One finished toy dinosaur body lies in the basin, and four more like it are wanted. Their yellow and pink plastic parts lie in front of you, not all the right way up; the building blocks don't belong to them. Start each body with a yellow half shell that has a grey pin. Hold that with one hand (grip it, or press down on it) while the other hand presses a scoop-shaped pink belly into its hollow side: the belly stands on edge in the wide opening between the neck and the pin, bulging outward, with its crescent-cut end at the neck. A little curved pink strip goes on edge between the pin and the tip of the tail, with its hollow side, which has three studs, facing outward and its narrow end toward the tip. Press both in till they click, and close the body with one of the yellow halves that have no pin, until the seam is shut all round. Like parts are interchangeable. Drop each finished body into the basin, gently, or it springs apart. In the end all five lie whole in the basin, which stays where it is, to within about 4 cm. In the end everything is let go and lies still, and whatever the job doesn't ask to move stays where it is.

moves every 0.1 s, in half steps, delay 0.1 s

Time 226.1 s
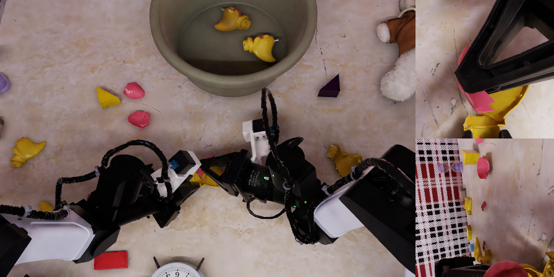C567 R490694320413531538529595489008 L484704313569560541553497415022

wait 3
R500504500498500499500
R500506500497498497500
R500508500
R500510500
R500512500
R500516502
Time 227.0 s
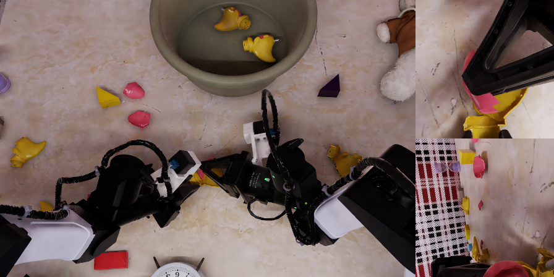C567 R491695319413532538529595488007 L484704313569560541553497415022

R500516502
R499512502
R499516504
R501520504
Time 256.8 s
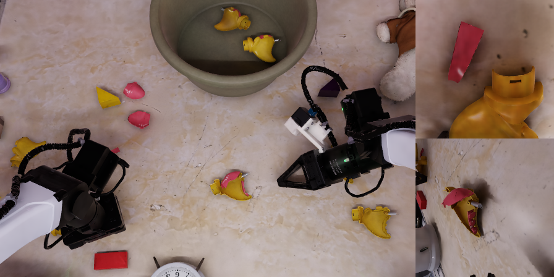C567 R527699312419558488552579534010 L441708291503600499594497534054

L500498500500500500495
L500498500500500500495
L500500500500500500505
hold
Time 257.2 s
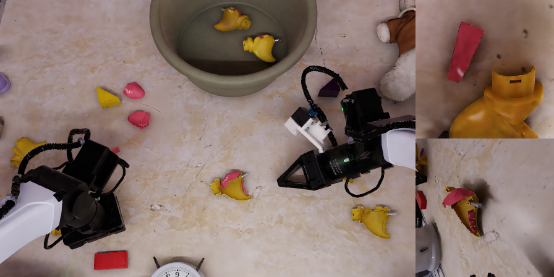C567 R527699312419558488552579534010 L441708291503600499594497534053

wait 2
L505486497498482500500
L511472493495464503500
L533462506498446500500
L553458522504434499500
L568468534507428494500
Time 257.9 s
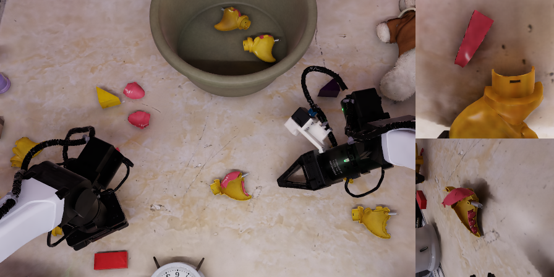C567 R527699312419558488552579534010 L444705292503600499588498548053

L573480537506426492500
L561500530503434495500
L554514526503444495500
L530524513501460498500
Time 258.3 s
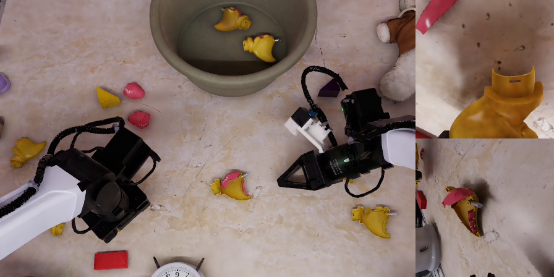C567 R527699312419558488552579534010 L454703296504600502570496571053

L514528505500476500500
L504522501498486500500
L499522494497492503500
L499516494497496503500
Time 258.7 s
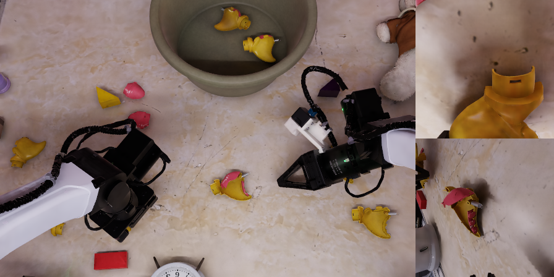C567 R527699312419558488552579534010 L456706297503600502561496579053

L499512496
L499510496
L499508496
L499508496
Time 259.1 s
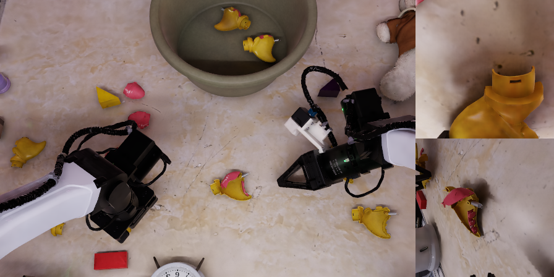C567 R527699312419558488552579534010 L456707296503600502560497580053

L499508496
L499506496
L499504496
hold
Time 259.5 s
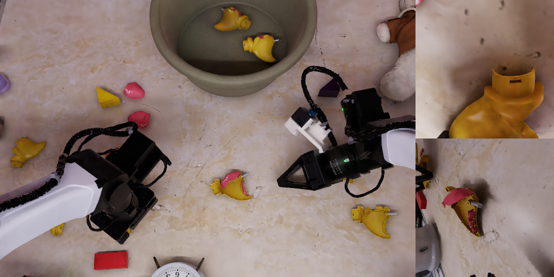C567 R527699312419558488552579534010 L456708296502600501560498580053

hold
hold
L500500500500500500514
L500500500500500500512
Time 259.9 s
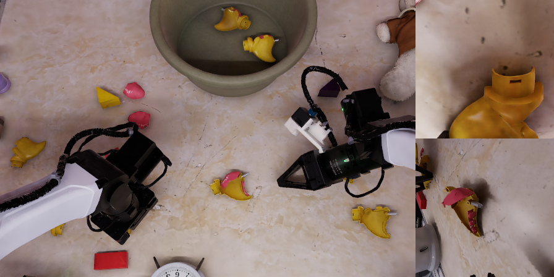C567 R527699312419558488552579534010 L456708296502600501560498580055

L500500500500500500508
hold
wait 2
L491478488495506503500
L482454476489512507500
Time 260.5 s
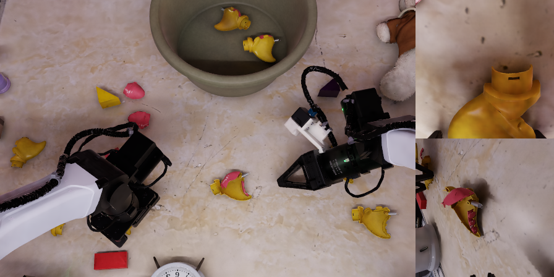C567 R527699312419558488552579534010 L456708296502600501560498580066

L486438487493542504500
L498428507500568498500
L500440515501590496500
L495452512499604496500
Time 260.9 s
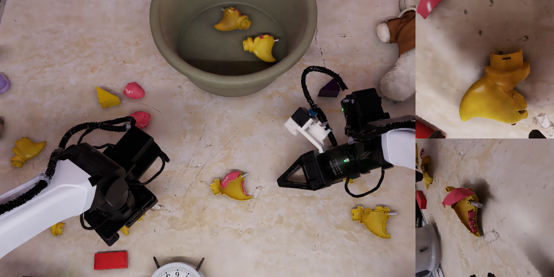C567 R527699312419558488552579534010 L455701295501600499574500568066

L490462511500610498500
L489462515501612496500
L490464519503612495500
L491464521503614495500
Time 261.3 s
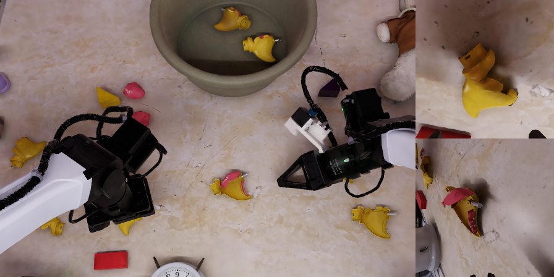C567 R527699312419558488552579534010 L454698296501600496597500523066

L491468521503614495500
L491470523505614495500
L491472523505614495500
L492472525505616495500
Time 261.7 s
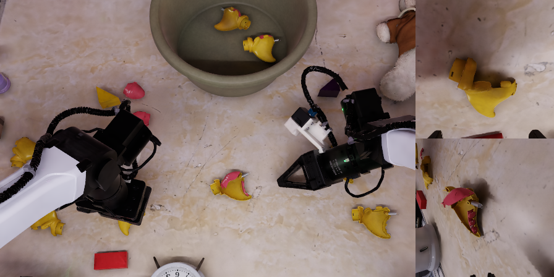C567 R527699312419558488552579534010 L452696298501600494596498471066

L492472527505616495500
L493474529505616495500
L492478527505616495500
L492482527505614495500
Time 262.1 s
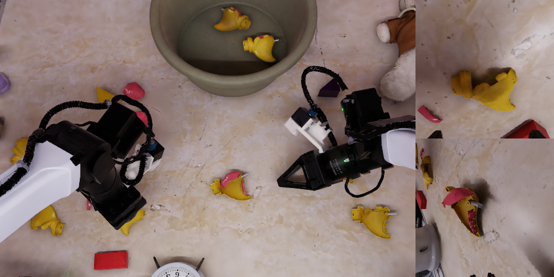C567 R527699312419558488552579534010 L451694300500600494566496425066

L492484527505614495500
L495486528505614495500
L497488530505616495500
L497492530505616497500
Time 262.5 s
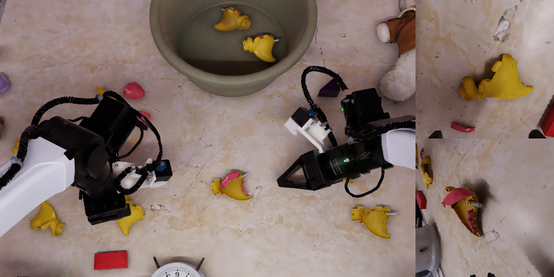C567 R527699312419558488552579534010 L449694302498600495519495402066

L502494539511614495500
L504494550515612492500
L502508543513596493500
L498522532507582496500
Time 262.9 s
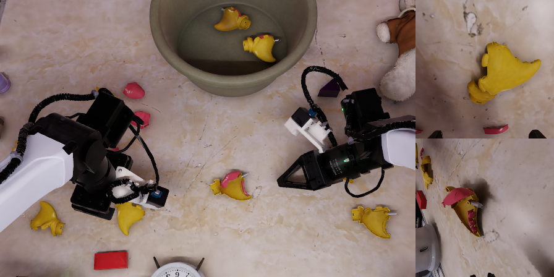C567 R527699312419558488552579534010 L448695306497600497467496406066

L498526515501556498500
L493530498496534499500
L495518497498518499500
L499506502500510498500
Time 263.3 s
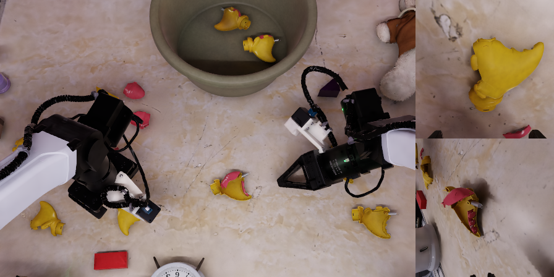C567 R527699312419558488552579534010 L447699307496600497443495418066

L501500506501506496500
L502498508
L501498506
L501498506
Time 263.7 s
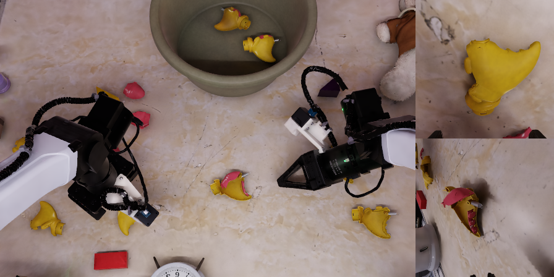C567 R527699312419558488552579534010 L447700307496600497440495420066

L501498504
L503498503
L504498501
L506498500
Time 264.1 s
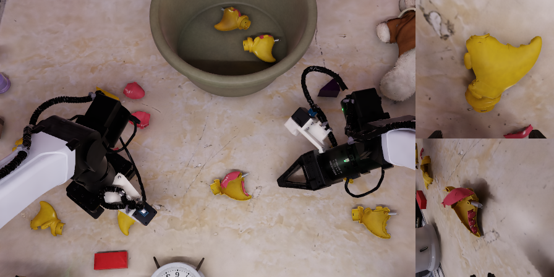C567 R527699312419558488552579534010 L446700307496600497440495420066

L506498500
L504498501
L502498501
hold
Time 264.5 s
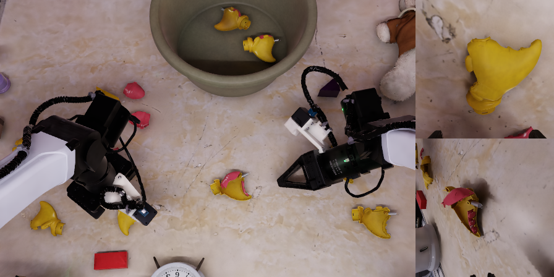C567 R527699312419558488552579534010 L447700307497600497440496420066

hold
L500498502
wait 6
L499512504500506502495
L498526507500512502495
L498536507500510502490
L494540501500508502490
